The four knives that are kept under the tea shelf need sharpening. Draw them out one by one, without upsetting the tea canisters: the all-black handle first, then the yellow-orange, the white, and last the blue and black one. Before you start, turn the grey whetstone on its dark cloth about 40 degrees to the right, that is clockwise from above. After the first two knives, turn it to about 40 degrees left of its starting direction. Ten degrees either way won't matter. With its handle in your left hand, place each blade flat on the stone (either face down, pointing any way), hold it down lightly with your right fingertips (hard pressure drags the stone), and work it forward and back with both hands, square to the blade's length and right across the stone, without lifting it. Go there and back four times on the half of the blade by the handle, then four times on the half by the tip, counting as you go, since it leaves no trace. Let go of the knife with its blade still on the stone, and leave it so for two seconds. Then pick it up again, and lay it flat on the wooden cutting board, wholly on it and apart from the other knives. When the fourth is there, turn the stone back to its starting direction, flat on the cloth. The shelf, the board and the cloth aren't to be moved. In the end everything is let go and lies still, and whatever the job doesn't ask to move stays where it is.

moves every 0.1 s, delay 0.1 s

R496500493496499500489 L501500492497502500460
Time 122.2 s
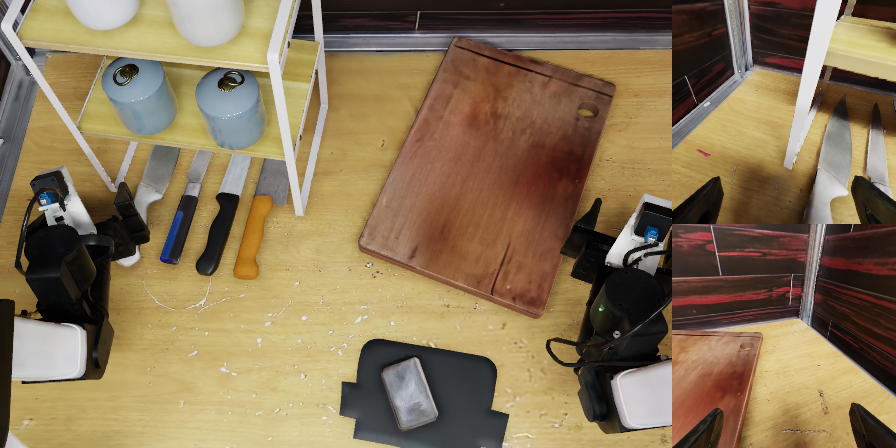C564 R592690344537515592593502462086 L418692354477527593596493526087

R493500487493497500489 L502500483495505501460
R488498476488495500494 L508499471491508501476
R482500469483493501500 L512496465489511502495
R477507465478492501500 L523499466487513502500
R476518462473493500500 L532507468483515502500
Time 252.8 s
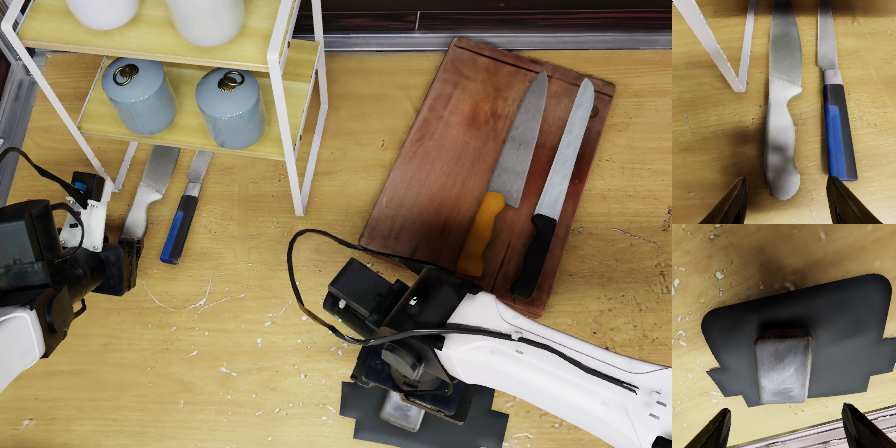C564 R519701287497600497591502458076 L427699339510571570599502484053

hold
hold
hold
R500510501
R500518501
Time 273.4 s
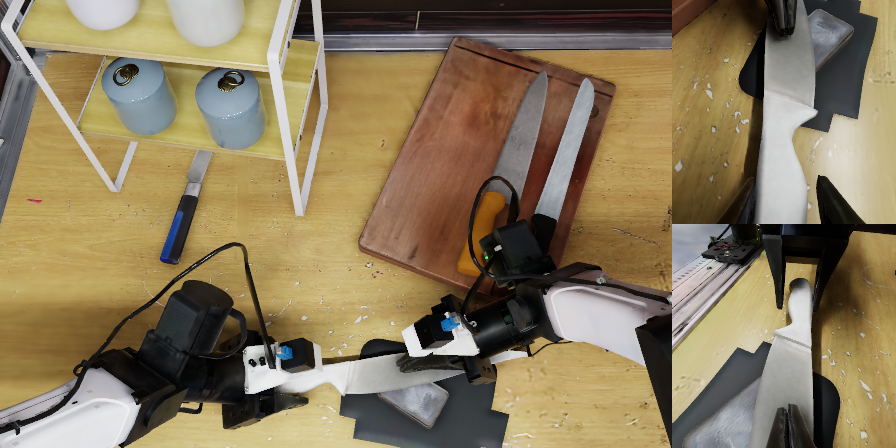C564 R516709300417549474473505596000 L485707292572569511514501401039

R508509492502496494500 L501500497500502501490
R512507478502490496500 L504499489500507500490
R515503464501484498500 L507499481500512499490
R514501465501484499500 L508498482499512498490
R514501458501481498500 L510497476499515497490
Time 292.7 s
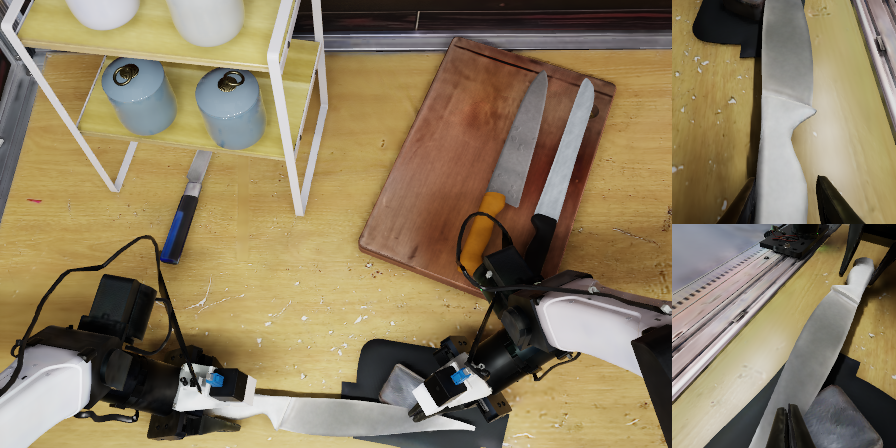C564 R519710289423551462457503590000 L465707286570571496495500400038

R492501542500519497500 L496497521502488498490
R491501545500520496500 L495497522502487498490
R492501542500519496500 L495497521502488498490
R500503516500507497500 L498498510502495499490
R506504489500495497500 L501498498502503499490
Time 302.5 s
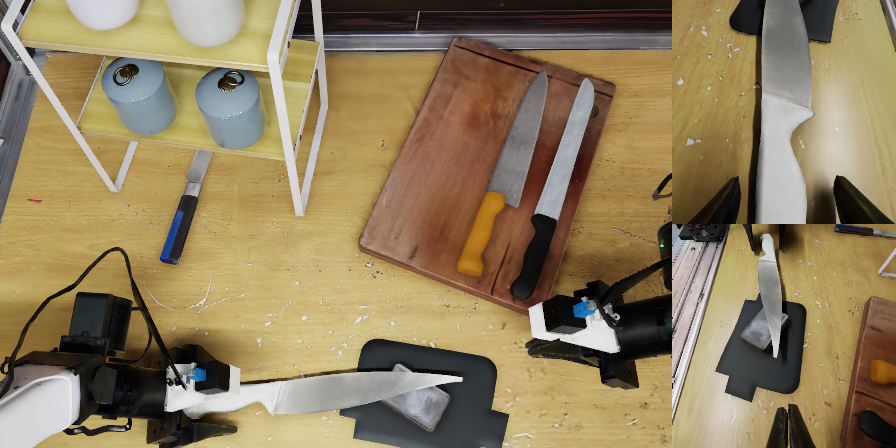C564 R553689300425566498502505600000 L464710287576565507508501400063

L499501501
L499501501
L499501501
L499501501
L499501501
hold
L499501501
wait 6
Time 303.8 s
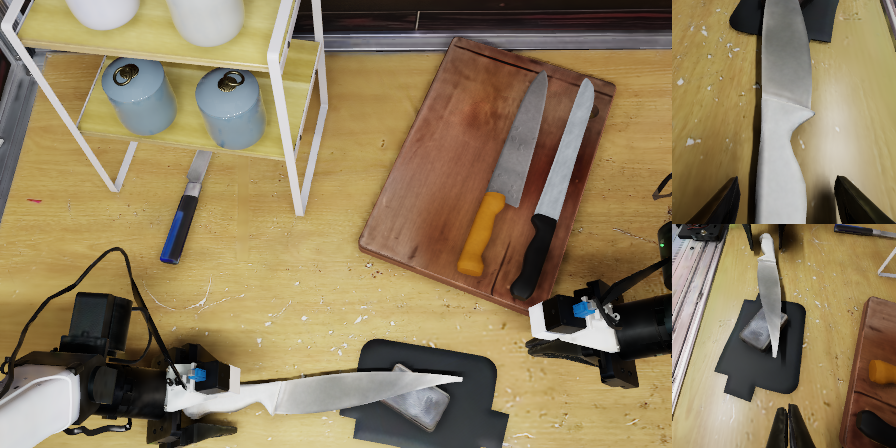C564 R553689300425566499502504600000 L464710287575565507508501400064

hold
hold
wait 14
R509501498499505498500 L500500500500500500460
R518501496498509497500 L500500500500500500460
R525501494498513495500 L500500500500500500460
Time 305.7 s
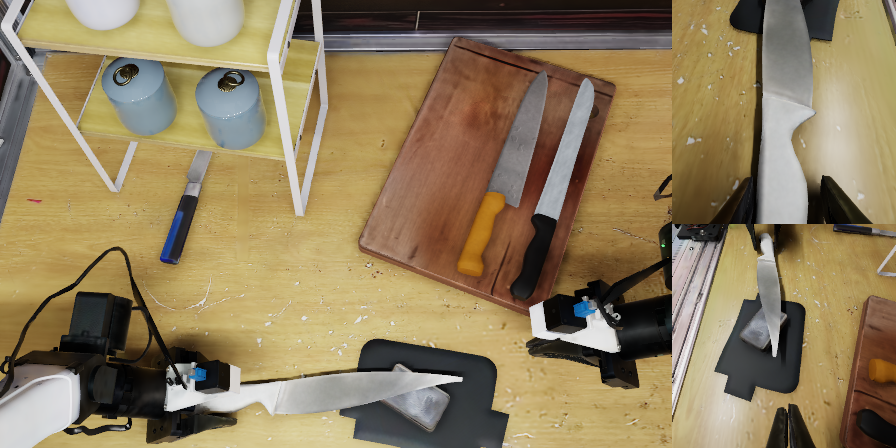C564 R554689301425566500504505600000 L463711287575566507508501400041

R526501492497514494500 L500500500500500500463
R517501492496509495500 L500500500500500500463
R508502493496504497500 L500500500500500500463
R502502494496501499500 L501490501
R500501494497500500500 L502480501
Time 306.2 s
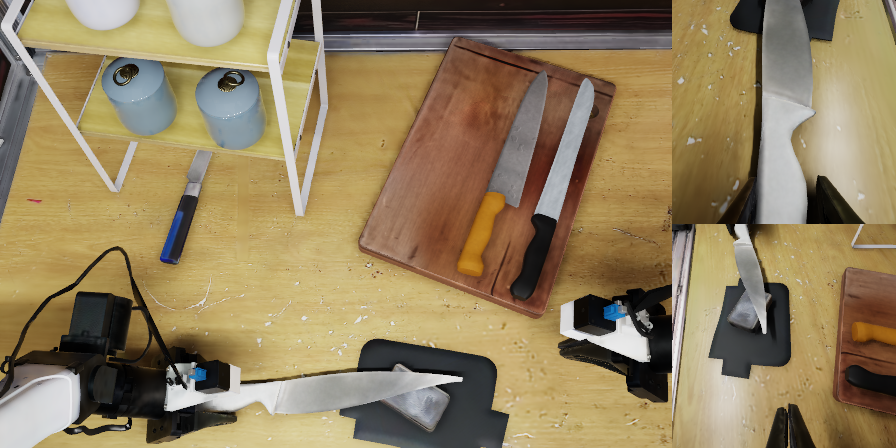C564 R562689300430570511519504598000 L463710287575566507508501400038

R500501495497500500500 L506467506500497500490
R499501495 L511459508500495499490
R499501496 L512465505497495498490
R500501497 L516470509495491498490
L521474514494488498490
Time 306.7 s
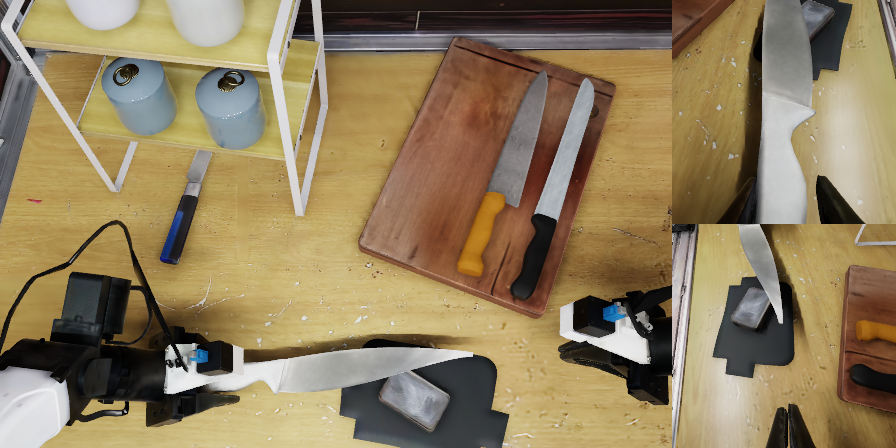C564 R562689299430570509519506598000 L466699292574566512510506401038

L525472521496486498490
L529475532500483498490
L531479540502480498490
L533484543502479497490
L533487547503478497490
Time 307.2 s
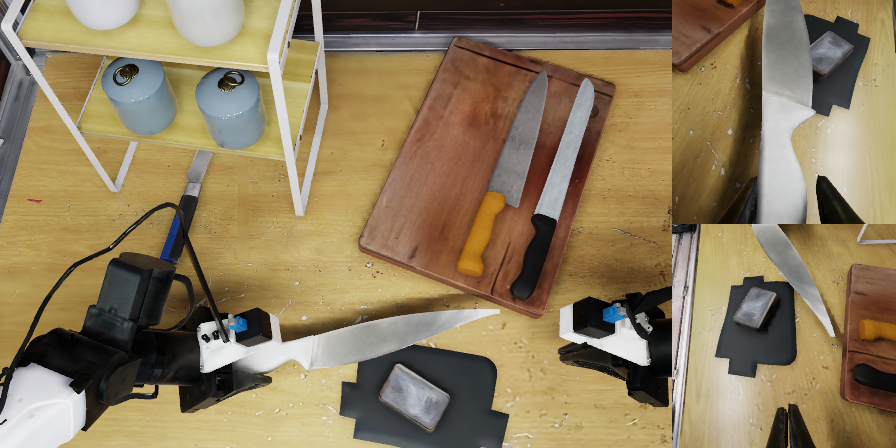C564 R562689298430571508519507598000 L478694297570570516524498403038

L534486551504477497490
L535483553506477497490
L536481553507477497490
L536480553508478497490
L536480551507478497490
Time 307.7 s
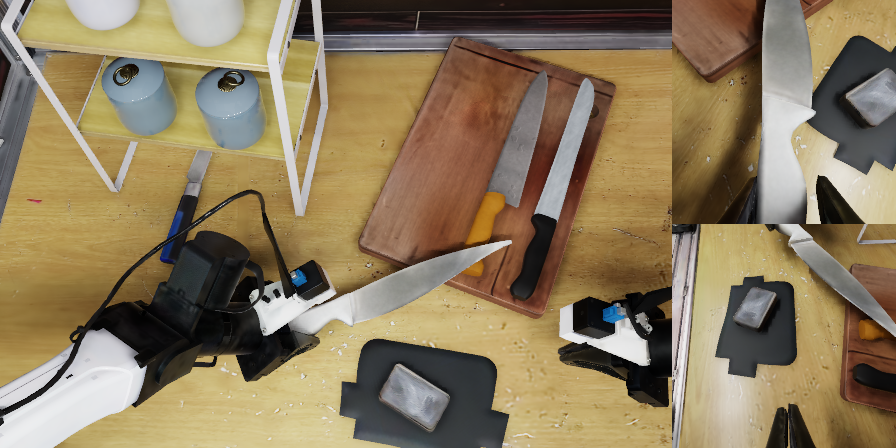C564 R562689298430571508519507598000 L492695309561574529545498411038

L536480551507478497490
L536481550506478497490
L535481549506478497490
L535482547506478496490
L534483545505478497490
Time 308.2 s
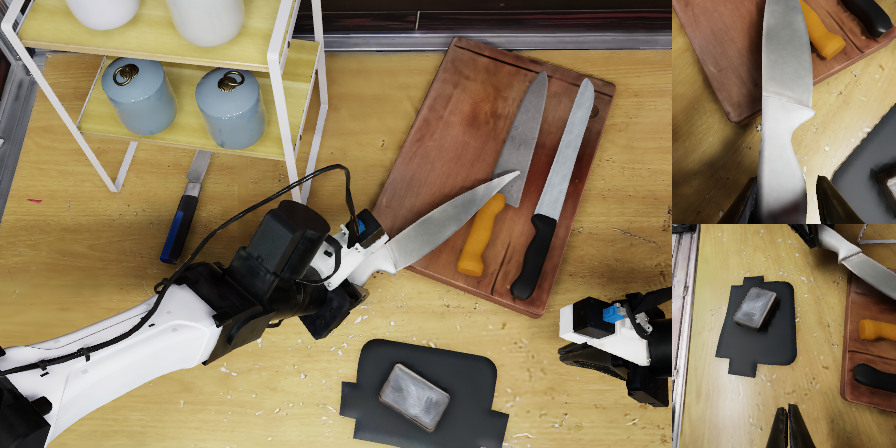C564 R562689298430571508519507598000 L505695322551576540561500421038

L533486543504479497490
L532487542504479497490
L531488541504479497490
L530489539503479498490
L519489528503484498490
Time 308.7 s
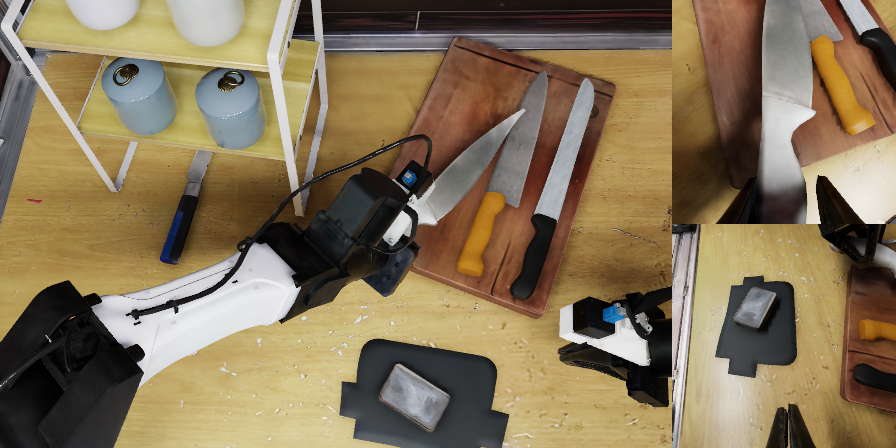C564 R562689298430571508519507598000 L522693337541576551578501437038

L516491525504485498490
L513495523504485498490
L518496526504486498490
L517495523504487498490
L511493517504490498490
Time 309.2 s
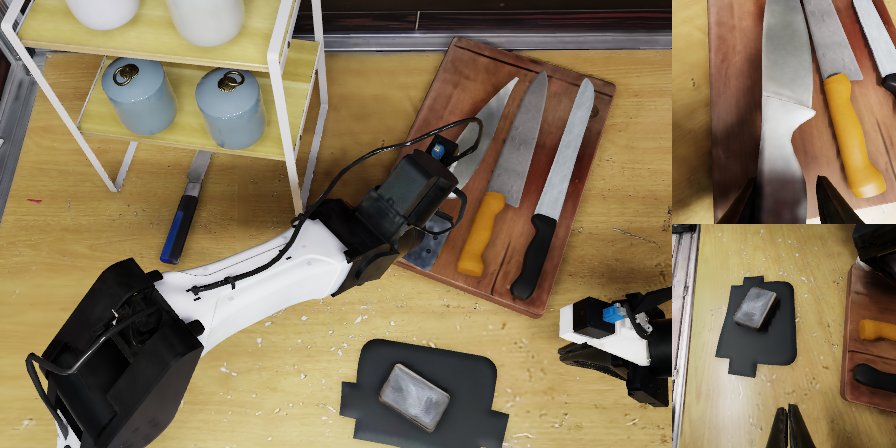C564 R562689298430571508519507598000 L528695344533576556585501447038

L508492515505491498490
L508492514505492498490
L509494515505493498490
L510494514505493498490
L509494513505493498490
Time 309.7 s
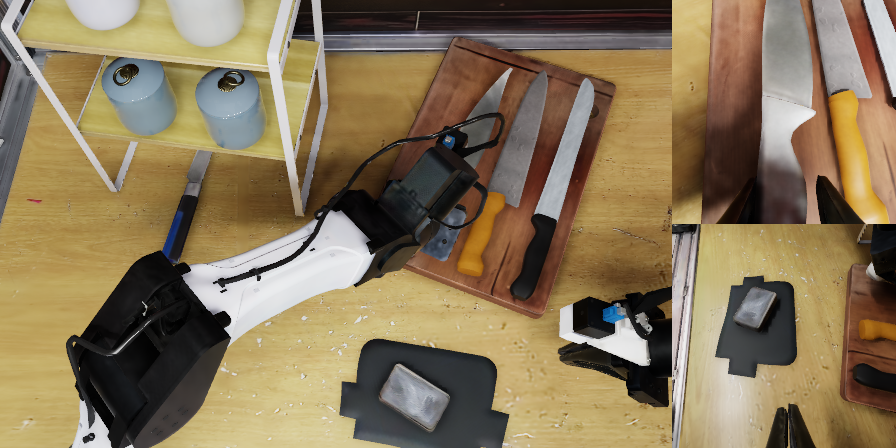C564 R562689298430571508519507598000 L532696347529577557589501453038

L509494513505493498490
L509493513505494498490
L507492511505495498490
L504491509506496498490
L503490508506496498490
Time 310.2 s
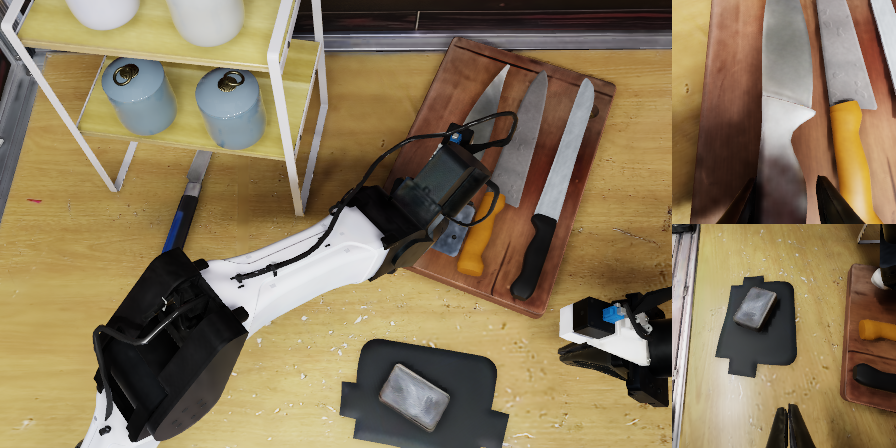C564 R562689298430571508519507598000 L534698349527577558590501456038

L504490508506497498490
L504490507506497498490
L504490507506497498490
L504490507505497497490
L504491507504498497490
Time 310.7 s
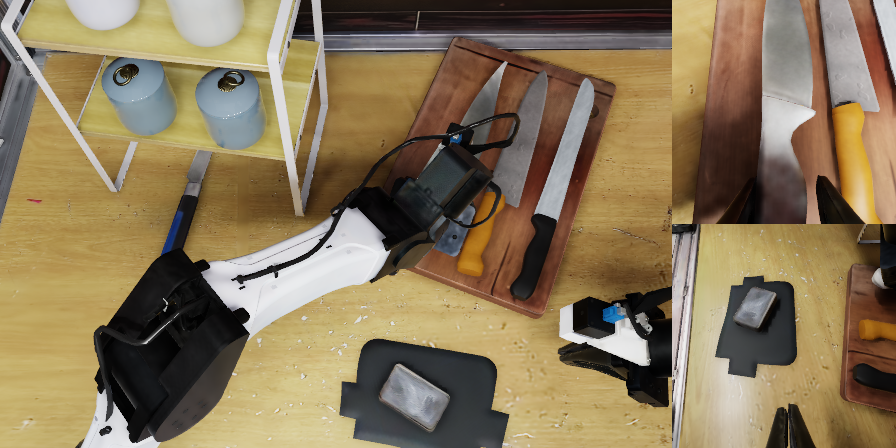C564 R562689298430571508519507598000 L534697350526575560591503458038

L503493506503499497490
L502495504
L502496503
L500498501
hold
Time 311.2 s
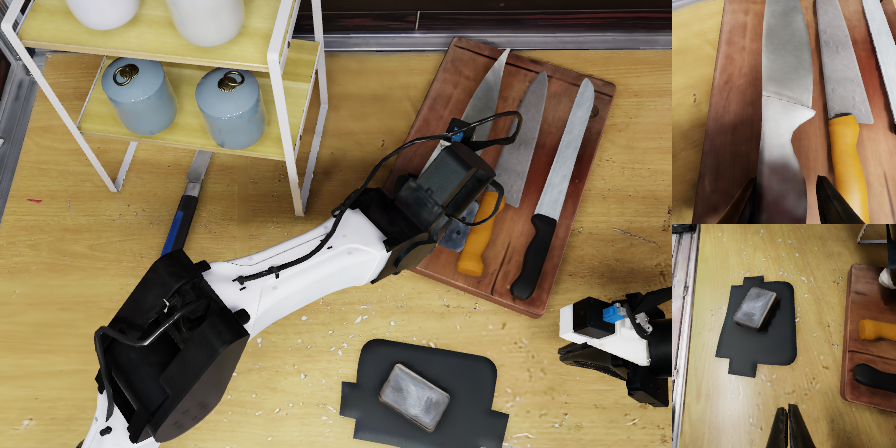C564 R562689298430571508519507598000 L535695351527573563591502459038

hold
L500508502
L500516503
L500519503
L499525502
L498527500
L497526499
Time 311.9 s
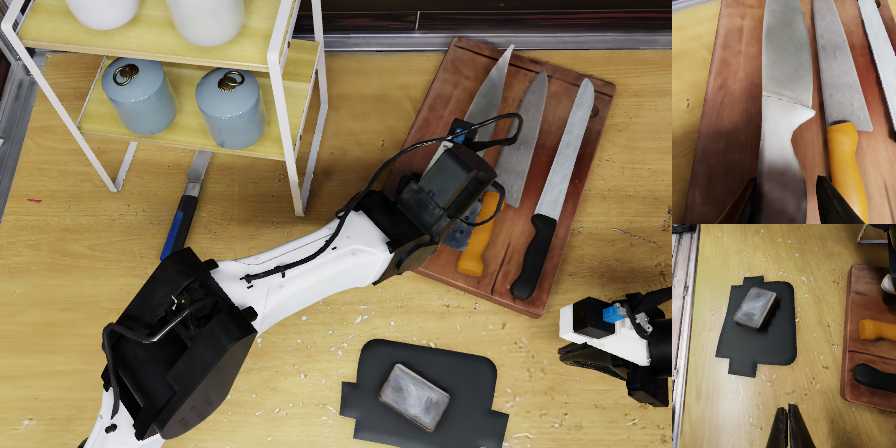C564 R562689298430571508519507598000 L537697352528571564591500459038

L495526498499500502490
L495523498
L495522497
L495522498
L494523498498500503490
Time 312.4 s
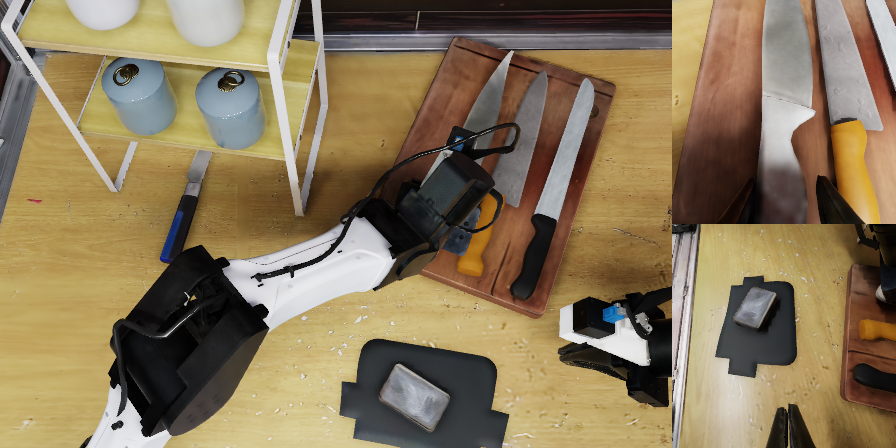C564 R562689298430571508519507598000 L537701353529571565591500459038

L494521497498500503490
L493519497498500503490
L493516496498500503490
L493515497498500503490
L493515497498500503490
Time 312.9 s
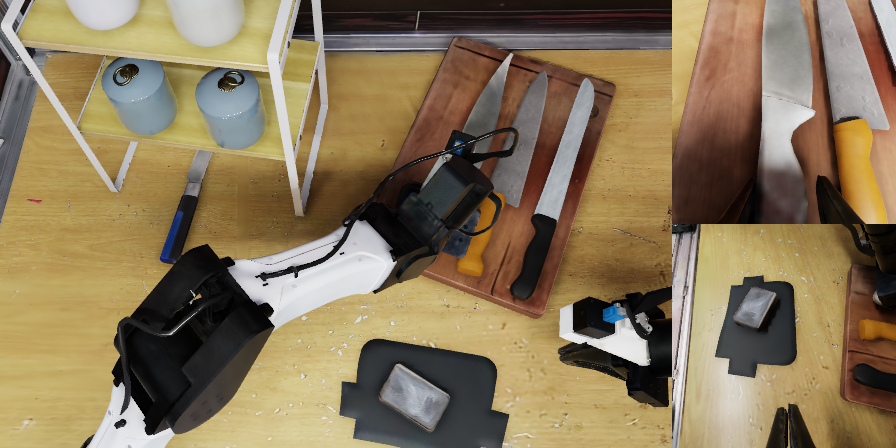C564 R562689298430571508519507598000 L537703353529571565591500459038

L493515497498500503490
L494513497498500503490
L496509498
L497504500
L498502500
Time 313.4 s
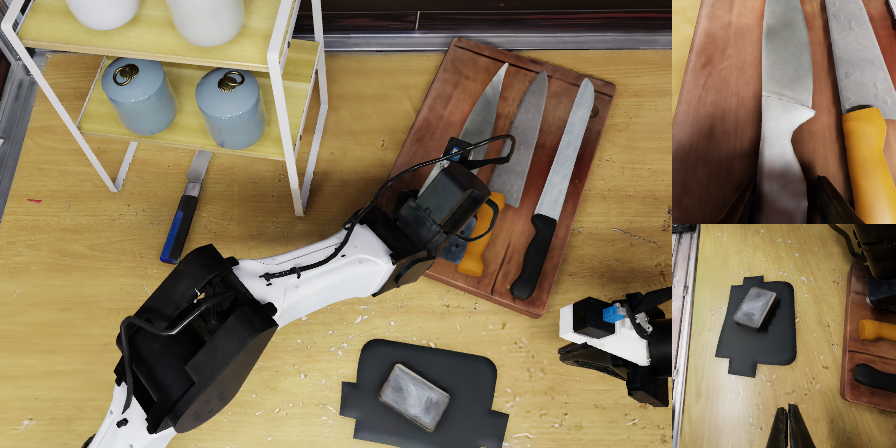C564 R562689298430571508519507598000 L536706352528572563591501459039

L498502500
L498502500
L498502500
L498502500
L498502500
L498502500
L498502500
L498502500
L498502500
L498502500499500501514
L498501500499500501514
L498502500499500501512
L500501498
L503502496
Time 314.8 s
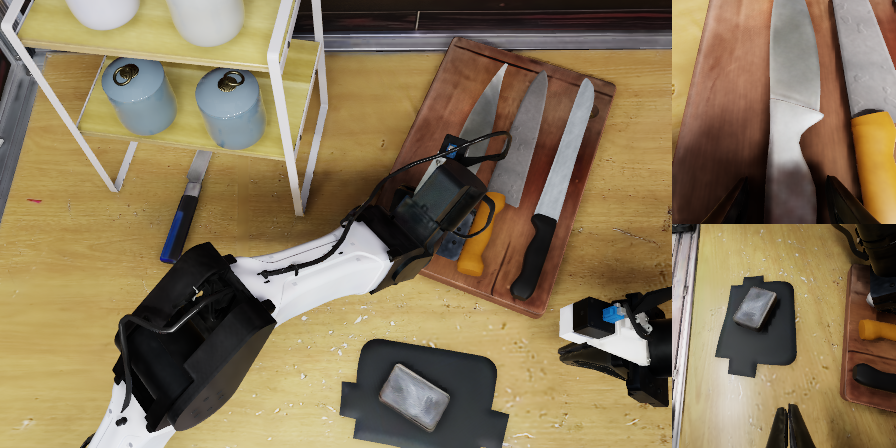C564 R562689298430571508519507598000 L535706353527572564592501460051

L503501496
L503502496
L502502496
L500491496
L499480495
L491466486
L484450479
L473449474
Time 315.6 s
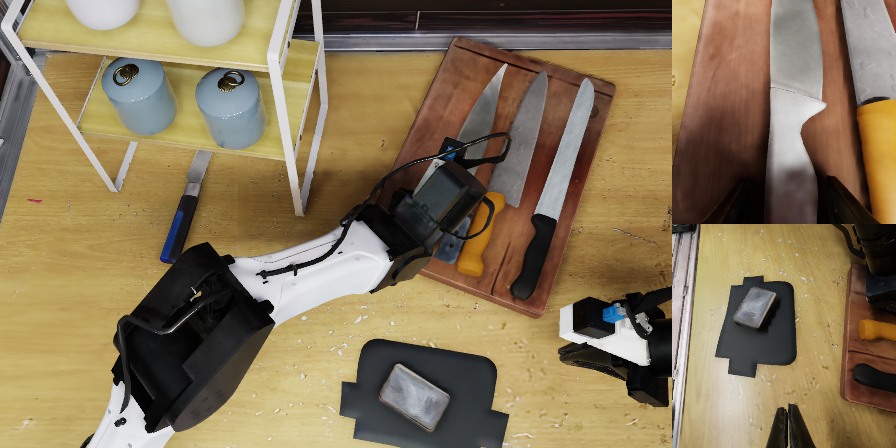C564 R562689298430571508519507598000 L532706350524575561591503459051

L467451475503499497500
L466462478504498496500
L464474483504498497500
L462480487504497496500
L461478492505496495500
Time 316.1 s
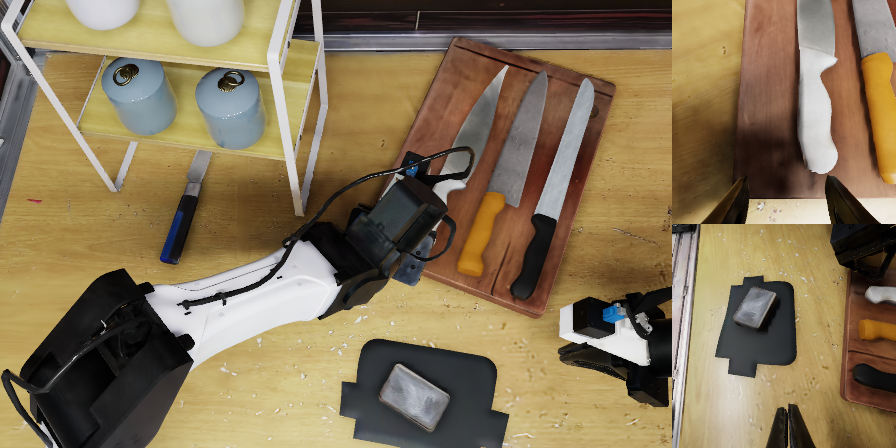C564 R562689298430571508519507598000 L518698339522577560591505460051

L461476497507496494500
L463474498507496493500
L464476499507497493500
L463479500507497494500
L463482500507498494500
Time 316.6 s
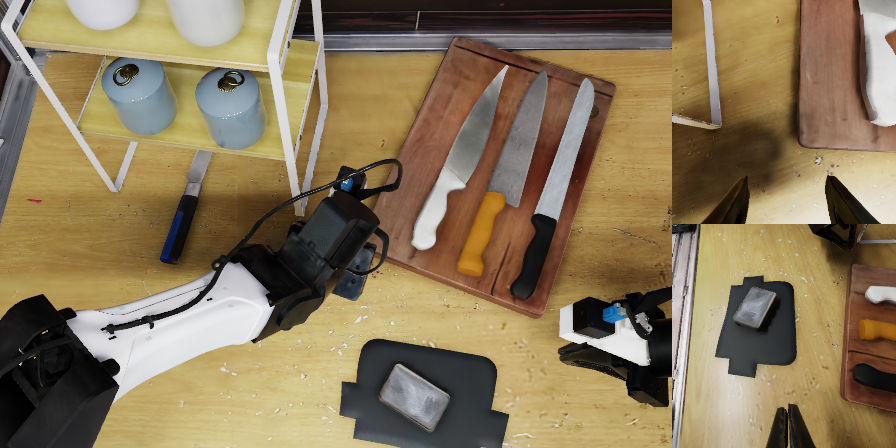C564 R562689298430571508519507598000 L498698336517577562594506466051

L464483500506498494500
L464484501506499494500
L465483502506499494500
L465485502507499494500
L465486503507499494500
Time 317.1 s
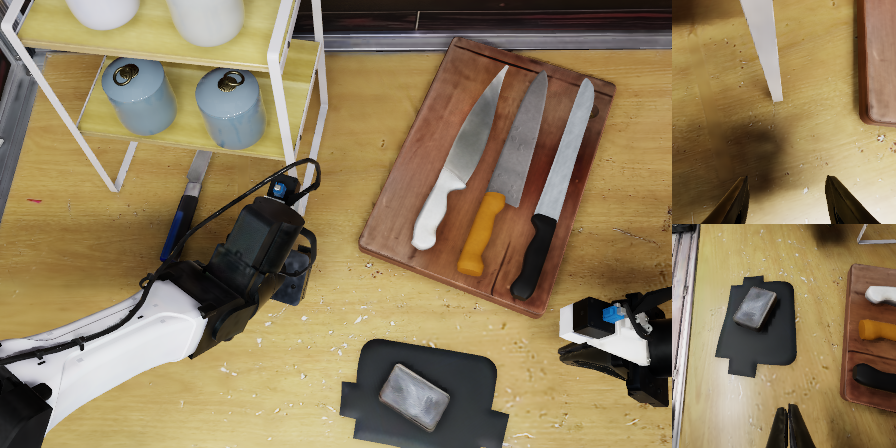C564 R562689298430571508519507598000 L479699335514576563596506472051

L465487504507500494500
L465487505506500495500
L466487505507500495500
L467487505507501495500
L467489505507501496500
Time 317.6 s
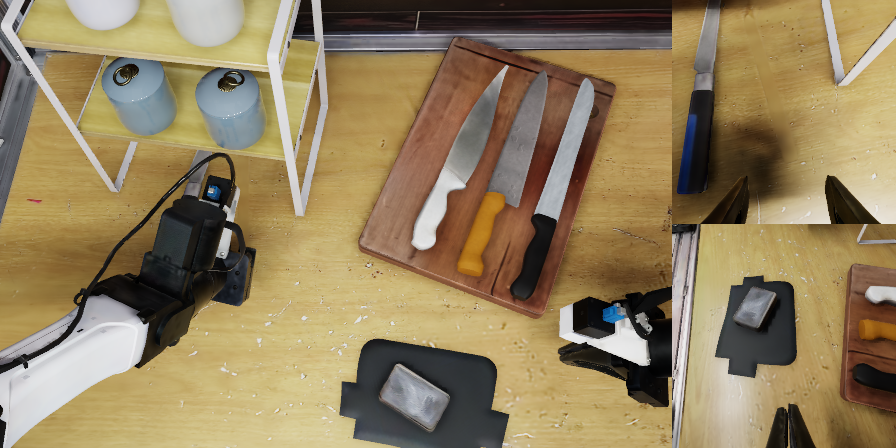C564 R562689298430571508519507598000 L461700335510576564597505478051

L469489507507501496500
L474488507507502496500
L479488507508503496500
L485487507508503497500
L493486506508504497500
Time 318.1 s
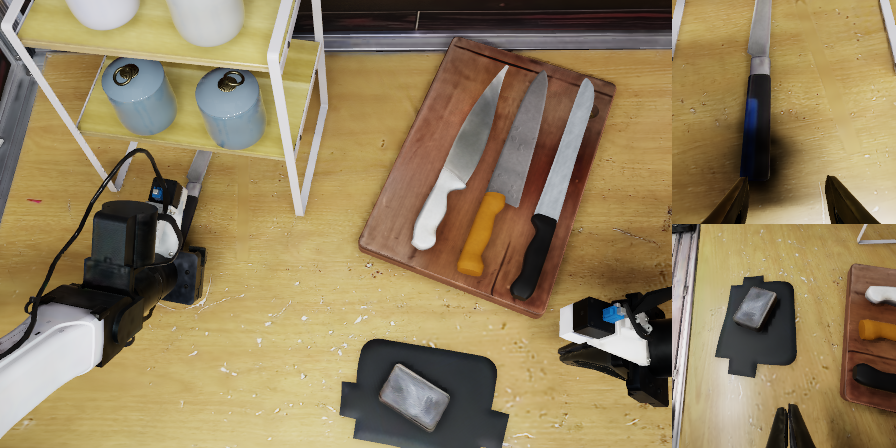C564 R562689298430571508519507598000 L447702336508576564598504482051

L495485507508503497500
L495485506508503497500
L494486506507502497500
L495486506507502497500
L496486506507502497500
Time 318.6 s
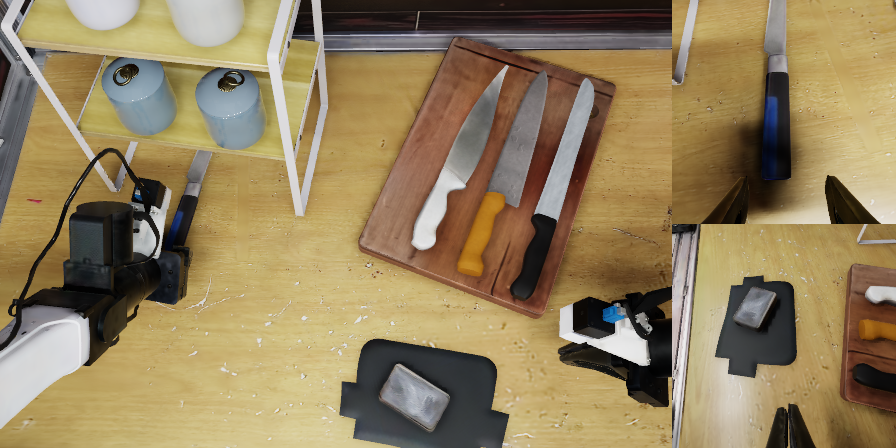C564 R562689298430571508519507598000 L443703337509576565598504482051

L496487506507502497500
L495488506507502498500
L498488505507502498500
L501488504506502498500
L503488504506502498500
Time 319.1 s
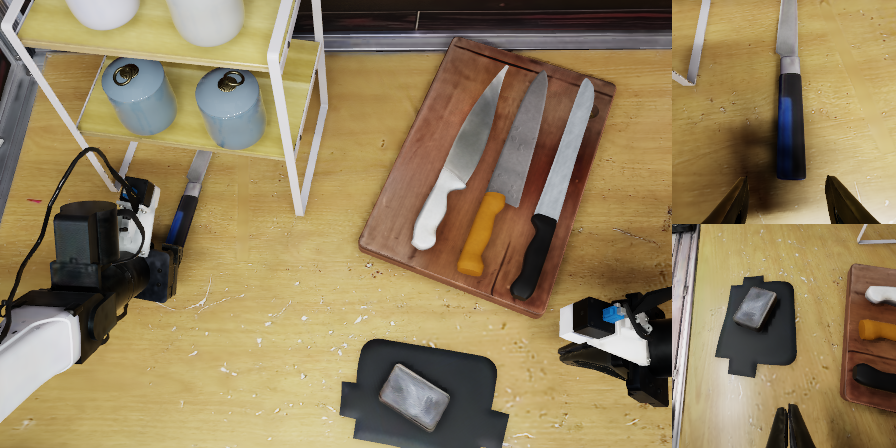C564 R562689298430571508519507598000 L440702337509575566598504482051

L503488504506502497500
L503488505506501497500
L503488505506501497500
L503488504506501498500
L502490504505501499500
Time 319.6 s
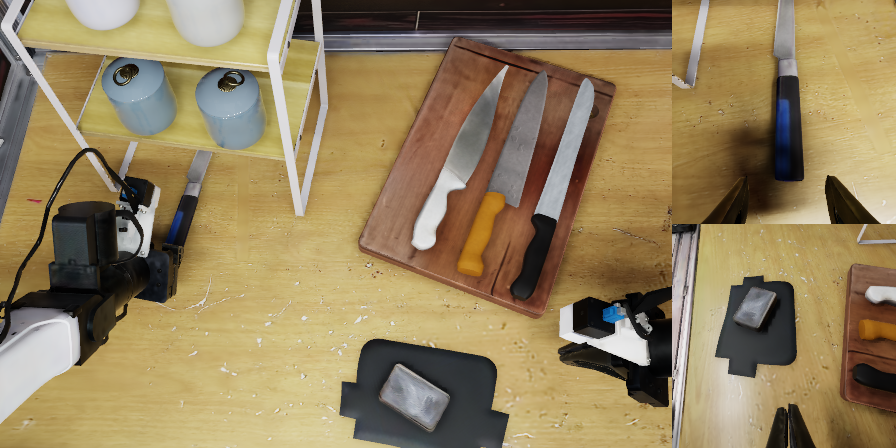C564 R562689298430571508519507598000 L440701337511574567598503481051

L501494503
L500498501
hold
hold
hold
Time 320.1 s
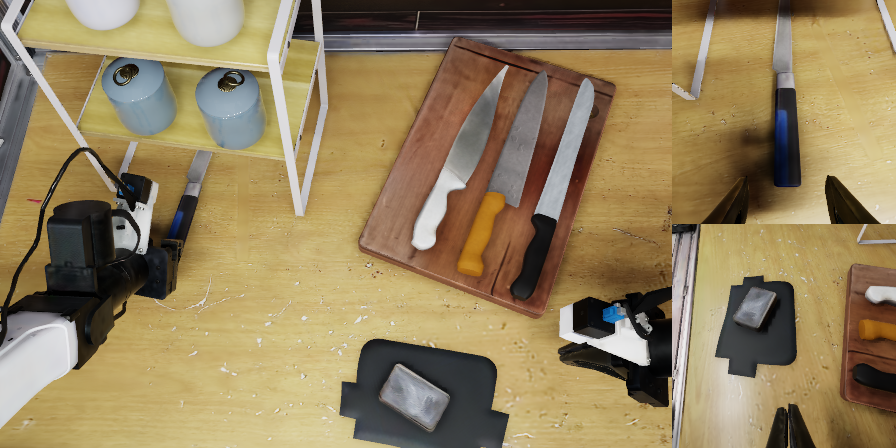C564 R562689298430571508519507598000 L441699338512571570598503480051

L502507513499499500490
L504513524499499500490
L505516531499499500494
L504508527
L504505523503499500500
L505506519504499500500
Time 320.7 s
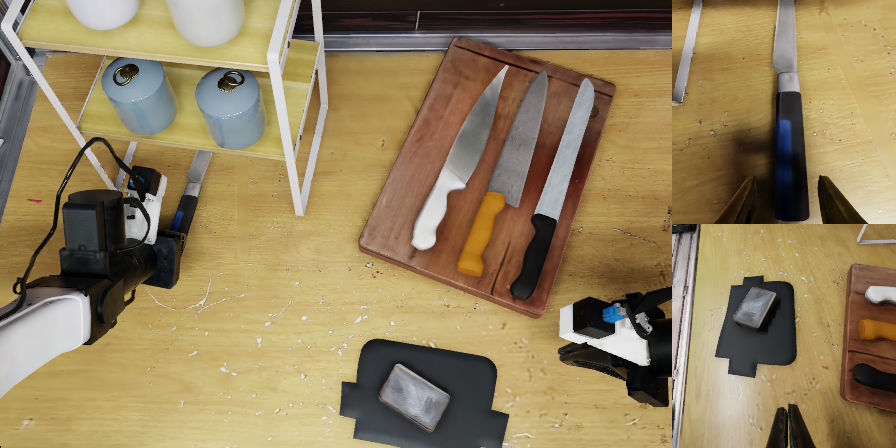C564 R562689298430571508519507598000 L441705344512572568598503480041

L505512517
L505512515
L504509514
L504507513
L504506513
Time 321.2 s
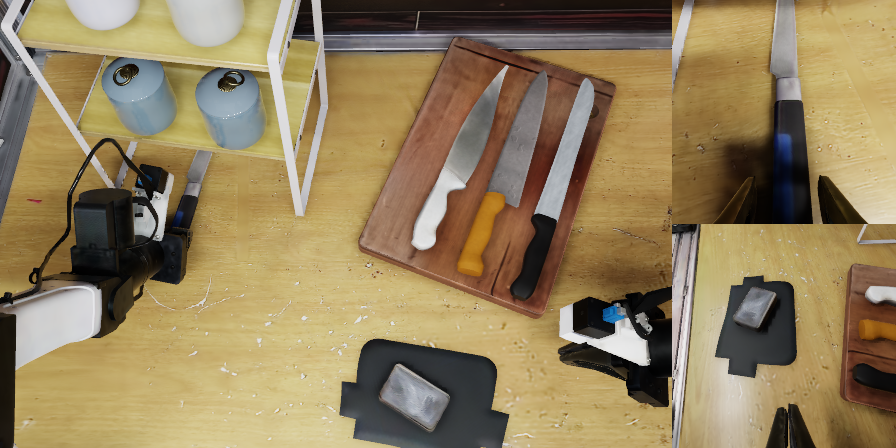C564 R562689298430571508519507598000 L442709347512572569598503480041

L504507513
L504507513
L504505511
L503503509
L503501508
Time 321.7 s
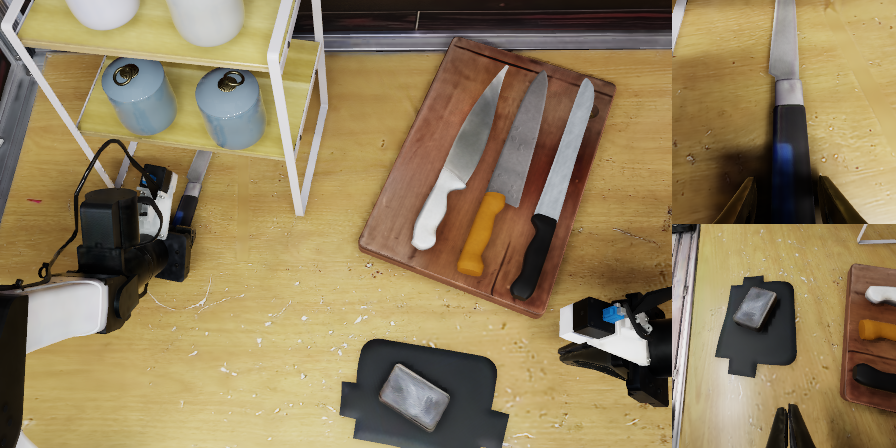C564 R562689298430571508519507598000 L442712349512571569598503480041

L503501507
L503502507
L503502507
L502502505
L501502502
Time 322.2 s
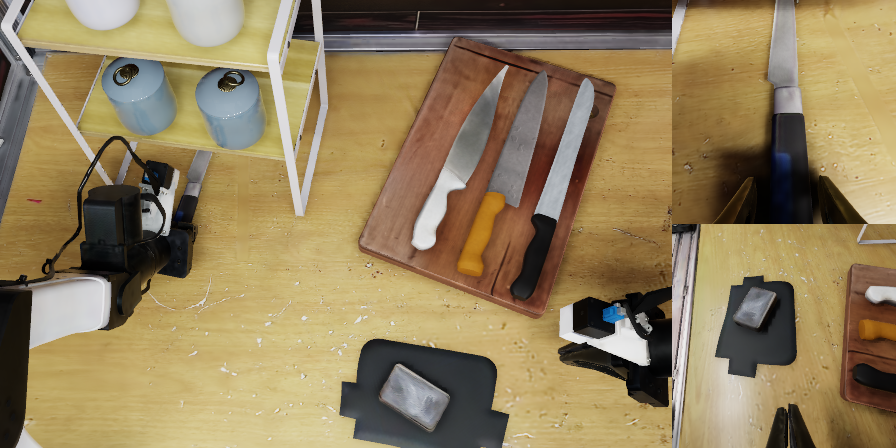C564 R562689298430571508519507598000 L443712351512571570598503480041

hold
hold
hold
hold
hold
L500500500500500500460
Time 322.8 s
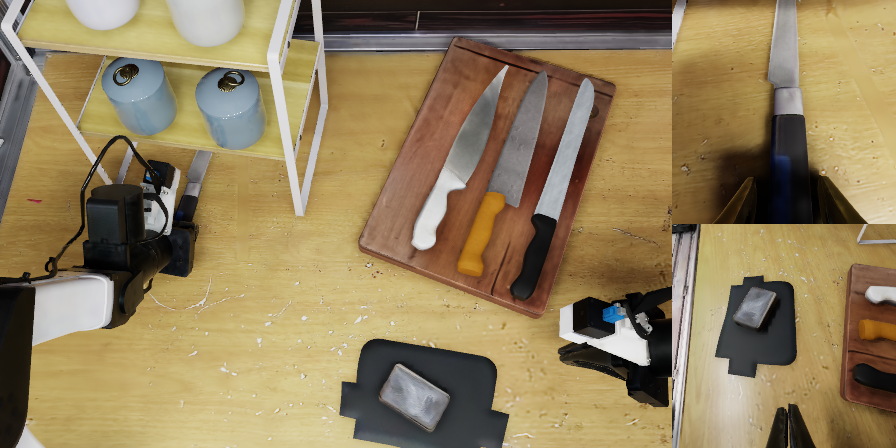C564 R562689298430571508519507598000 L443712351511571570598503481041

L500500500500500500460
L500500500500500500475
L500500500500500500475
L500500500500500500475
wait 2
L496492492500502500490
L492484484499505500490
L488476474499507500490
L485468466500510500490
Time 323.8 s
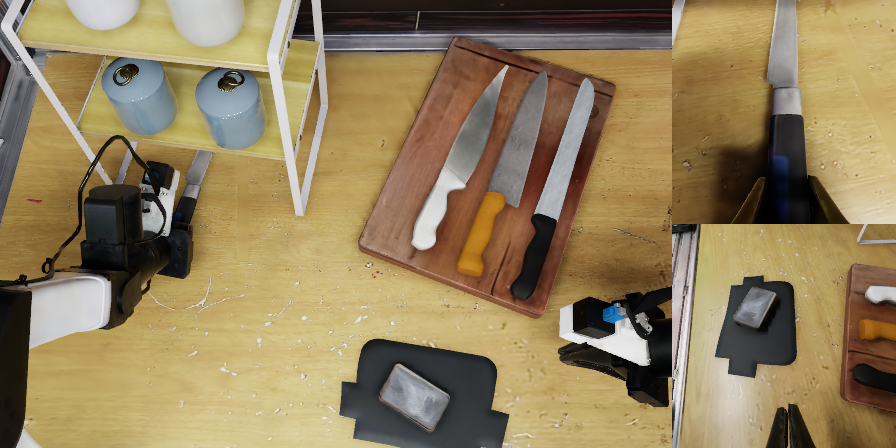C564 R562689298430571508519507598000 L441710348512572568598502480026

L487469466501511500490
L489474462500513500490
L491481457499514500490
L492484454498515500490
L493487451498517499490
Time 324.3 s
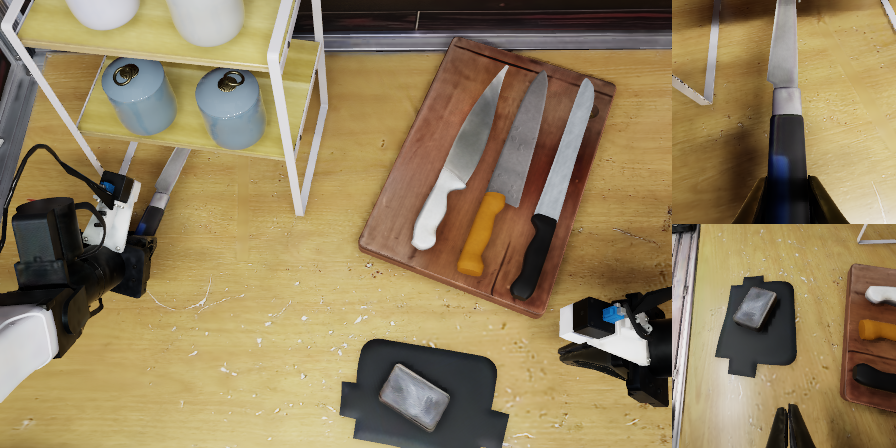C564 R562689298430571508519507598000 L433698336518570569596504472026

L495489450498518499490
L497493449498519499490
L501497447498521499490
L504499445498522498490
L506501445499522497490
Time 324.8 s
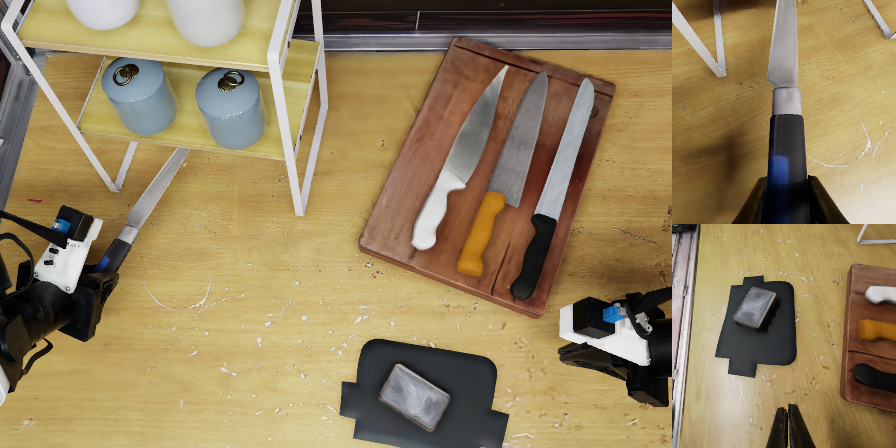C564 R562689298430571508519507598000 L424693321525572565591505459026

L512502444499525497490
L518503443500528496490
L522502452501526495490
L532499460503528495490
L542497467504530494490
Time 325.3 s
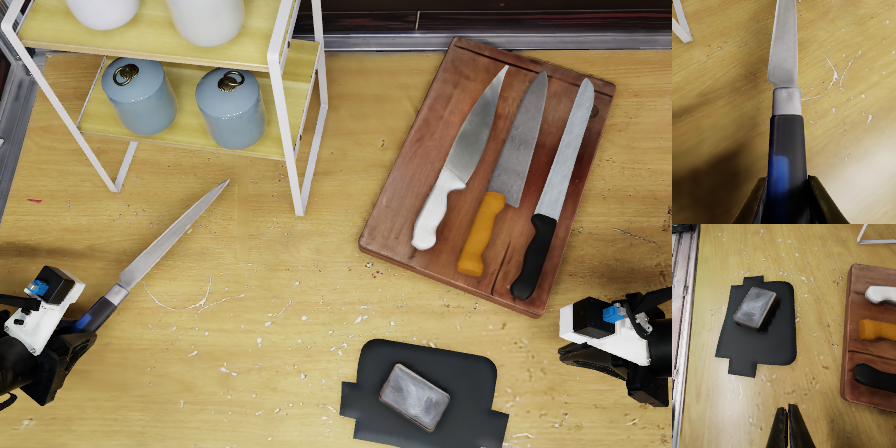C564 R562689298430571508519507598000 L422696303538575555579505439026

R492497500500497501500 L552496476504530494490
R484494500500495503500 L558496484504528493490
R481493501500494504500 L556496489503523492490
R473490503500493506500 L555496491502518491490
R466487505501492508500 L552496495501515492490
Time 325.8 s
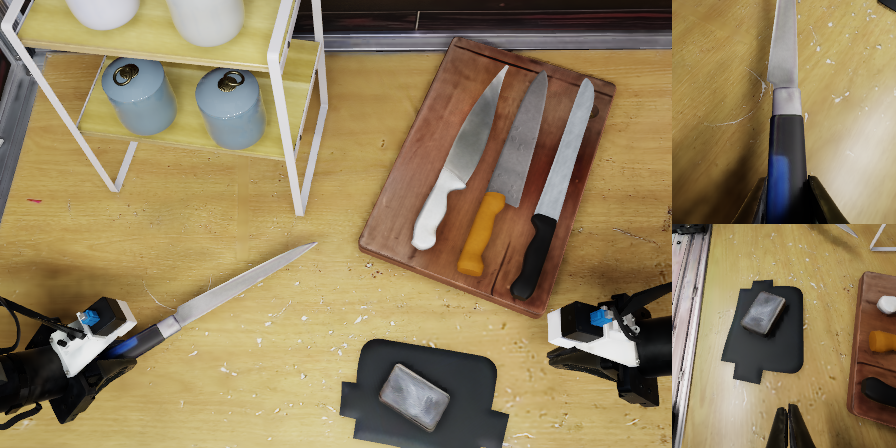C564 R557689297428569502511508599000 L437697299554574541554507416026

R460484507501491509500 L554496497500514492490
R469486508501494508500 L540496497499508492490
R469488509501495509500 L537497496499506493490
R466491508501494509500 L538498495499506495490
R458491507501491510500 L546498493499509495490
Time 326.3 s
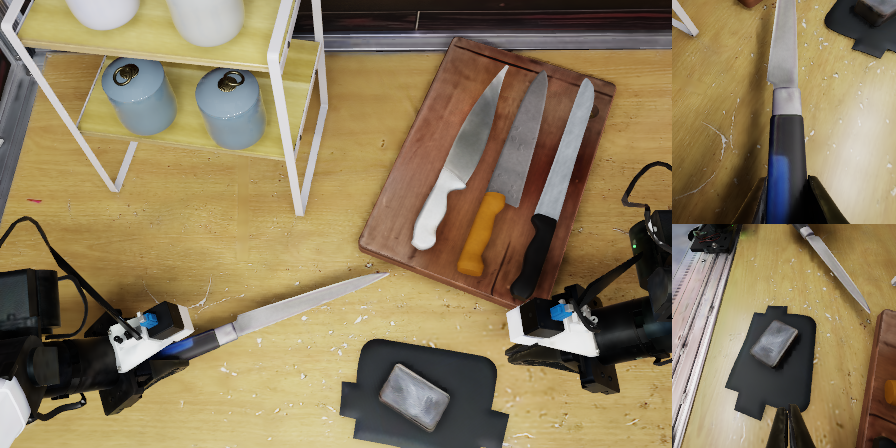C564 R545687297424565493498508600000 L452696299562572531538507408026

R467491508501493509500 L534498494498505496490
R467494509502494509500 L532498495498504496490
R464498509502493510500 L534499494498504497490
R457502507501490511500 L542499491498507497490
R463505507501491511500 L541500490498506497490
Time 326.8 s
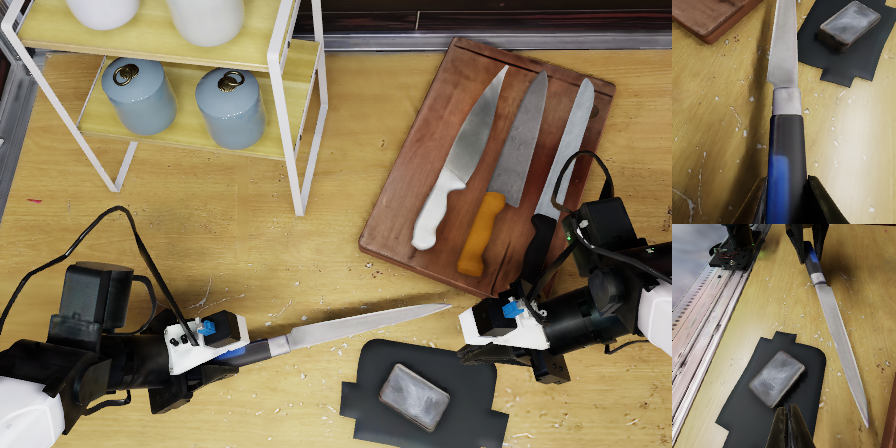C564 R529689297421557480482509598000 L469696296567571521523506403026

R471503509502493510500 L534500493498504497490
R478500509503495509500 L528498495499503497490
R481498508503496508500 L523497497500502498490
R485496506503497507500 L516495499
R489493506503499505500 L514494500501501497490
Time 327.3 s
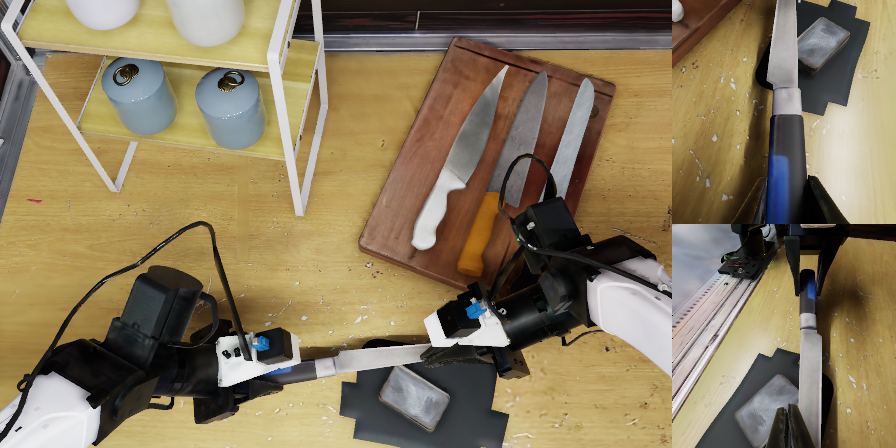C564 R522693298419553474474508596000 L479698292568572514516504401026

R492492505502499504500 L513494501502500497490
R494492504501500504500 L513494499502501497490
R494493504501500503500 L513493499502502497490
R495493503501500503500 L511494499501502497490
R495494503 L511494499501502497490
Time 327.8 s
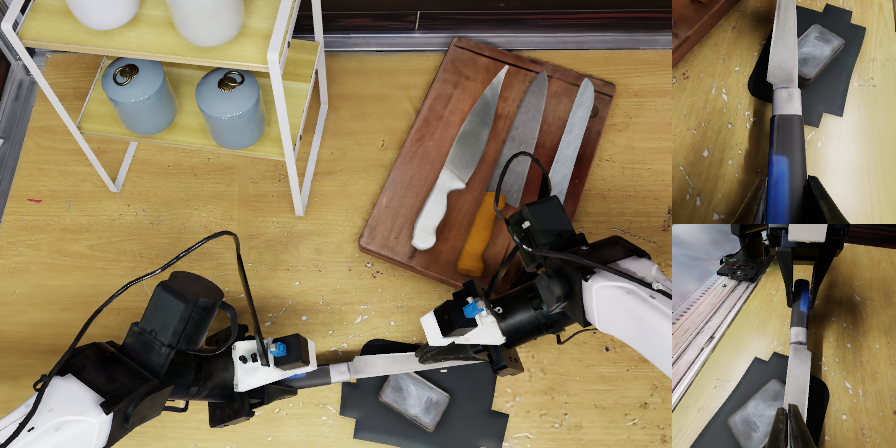C564 R521693299418551474473506596000 L483698291568572513515504401026

R497495502 L512493499501502497490
R498497501 L510492500502501496490
L508491502502501496490
L505491503502500496490
L504492502502501497490
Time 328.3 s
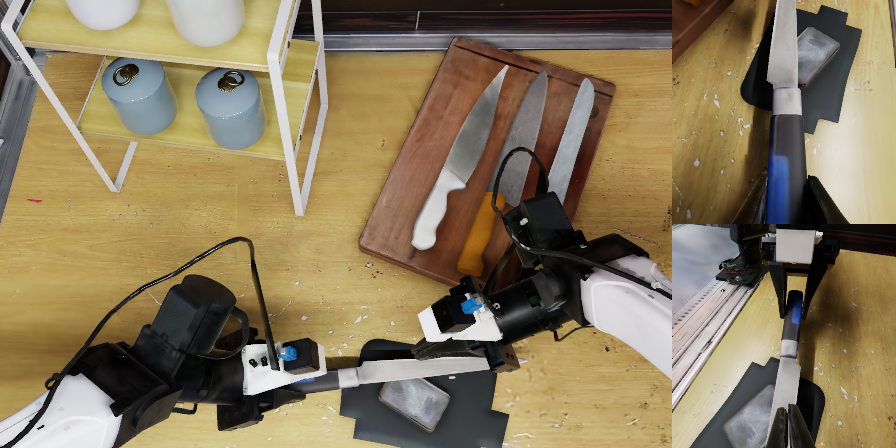C564 R520692300417550475473505596000 L486698290568572512513504401026

L504492501501501497490
L504492501501501497490
L504492501501501497490
L503493500501501497490
L503495499
L502496499
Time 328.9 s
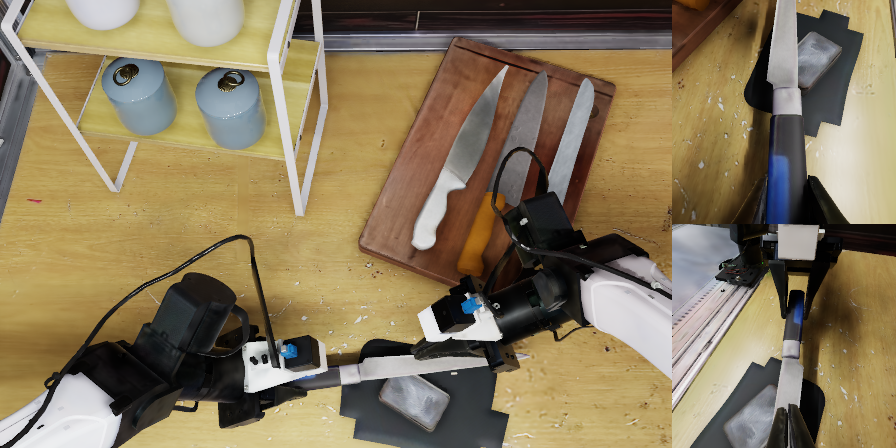C564 R520692300417550475473505596000 L486698291569572513514505401026

L502496499
L501498499
hold
hold
hold
